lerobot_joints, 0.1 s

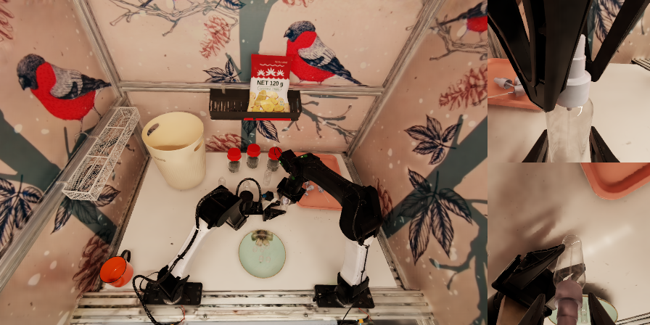R joints 27 113 95 -69 -5 62, 337 -118 120, -1 11 -99, -58 -81 -8, 41. L joints -37 143 64 77 48 2, 337 -113 50, 7 -100 -5, -100 -7 0, 35. Camera -153 78 916, 66 -1 -75, 1 -100 3
{"right_j1.pos": 26.6, "right_j2.pos": 113.0, "right_j3.pos": 95.5, "right_j4.pos": -69.3, "right_j5.pos": -5.4, "right_j6.pos": 62.3, "right_grip.pos": 43, "left_j1.pos": -37.1, "left_j2.pos": 143.2, "left_j3.pos": 63.8, "left_j4.pos": 76.9, "left_j5.pos": 48.5, "left_j6.pos": 2.3, "left_grip.pos": 38}

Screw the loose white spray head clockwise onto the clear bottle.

{"right_j1.pos": 26.6, "right_j2.pos": 112.7, "right_j3.pos": 94.8, "right_j4.pos": -68.6, "right_j5.pos": -4.6, "right_j6.pos": 21.4, "right_grip.pos": 43, "left_j1.pos": -37.0, "left_j2.pos": 143.3, "left_j3.pos": 63.7, "left_j4.pos": 76.5, "left_j5.pos": 48.9, "left_j6.pos": 3.0, "left_grip.pos": 14}
